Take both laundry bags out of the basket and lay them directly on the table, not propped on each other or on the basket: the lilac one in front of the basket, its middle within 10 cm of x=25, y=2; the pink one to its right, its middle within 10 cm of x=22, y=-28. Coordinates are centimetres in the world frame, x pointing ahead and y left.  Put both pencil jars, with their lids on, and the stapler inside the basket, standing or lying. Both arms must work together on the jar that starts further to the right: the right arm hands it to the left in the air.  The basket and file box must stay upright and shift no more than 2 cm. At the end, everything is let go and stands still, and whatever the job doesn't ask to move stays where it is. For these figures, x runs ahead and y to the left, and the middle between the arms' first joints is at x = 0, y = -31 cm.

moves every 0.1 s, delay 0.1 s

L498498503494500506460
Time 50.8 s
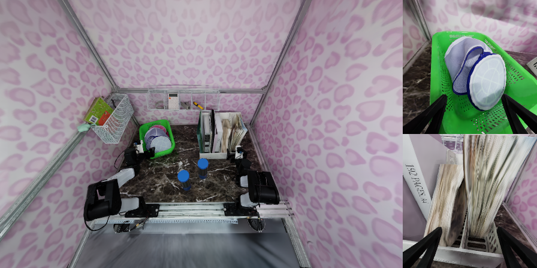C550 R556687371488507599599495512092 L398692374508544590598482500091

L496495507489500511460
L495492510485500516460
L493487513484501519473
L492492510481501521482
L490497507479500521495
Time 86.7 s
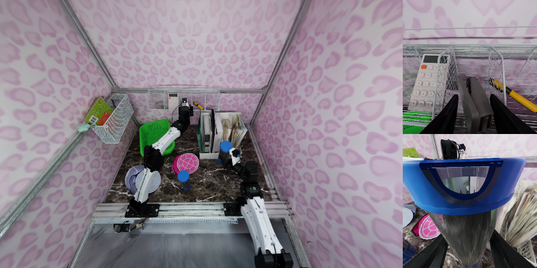C550 R530660345445510583583501555062 L469642439492506600600501508053

L499511502497500501500
L499511502497500501500
L499510502
L499510502
L499510502
L499510502
L499510502
L499510502
L499509501
L499509501
L499509501
L499509501
L499509501
L499509501
L499509501
L499509501498500501460
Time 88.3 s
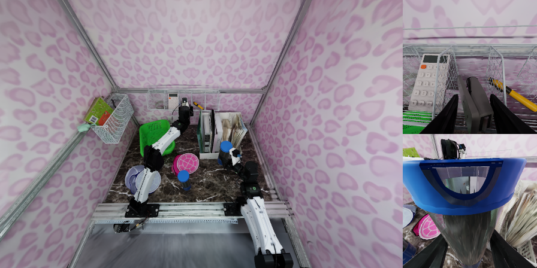C550 R530660345445510583583501555062 L469642439492506600600501507053

L499509501498500501460
L502509500497500501463
L502510500497500501463
L501509500497500501462
L501491495499500501490
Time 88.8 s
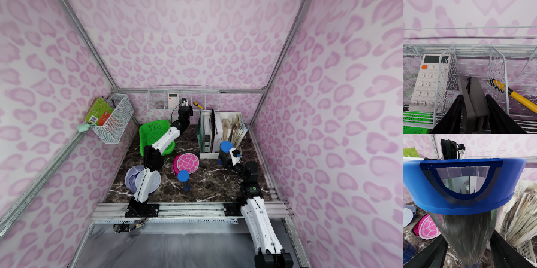C550 R530660345445510583583501555062 L469641440492506600600500508039

L502473491501500502490
L502466478501501501490
L502462468
L503458462503502500490
L501458467504500500490
L502457469505499500490
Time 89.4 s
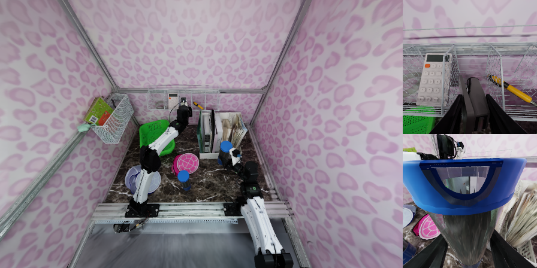C550 R530660345445510583583501555062 L468640435495511599600502505039

L502457470506499499490
L502456468506499499490
L502455468506499499490
L503456470506499499490
L503457472507499499490
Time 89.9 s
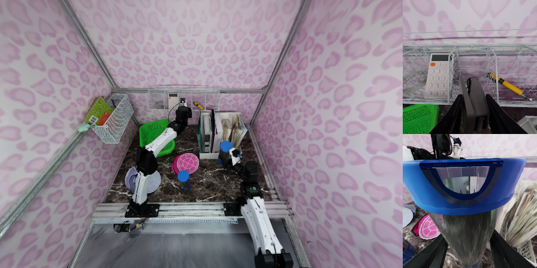C550 R530660345445510583583501555062 L468638430496512599600502504039

L503457473507499500490
L503456473507500500490
L503456473507500500490
L503457474507500500490
L503458477507500500490
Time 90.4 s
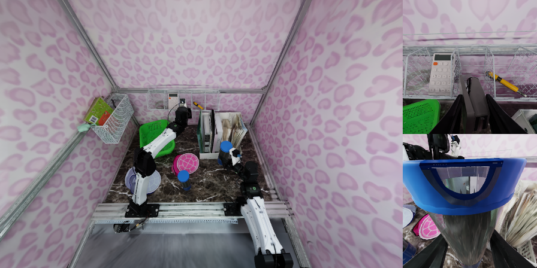C550 R530660345445510583583501555062 L468637427496513599600502504039

L503459479507500500490
L503459480507499499490
L503459480507500499490
L503459481507499500490
L502460483507500499490
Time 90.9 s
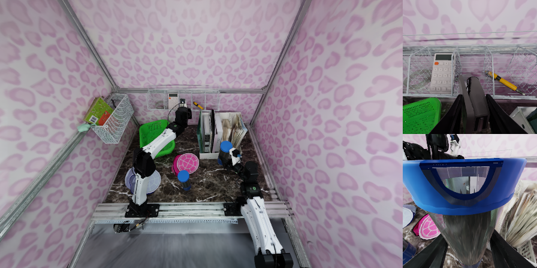C550 R530660345445510583583501555062 L468636425495514599600503504039

L501463487508500498490
L497466493509500496490
L494469497509499495490
L494474500508499495490
L496480501507499495490
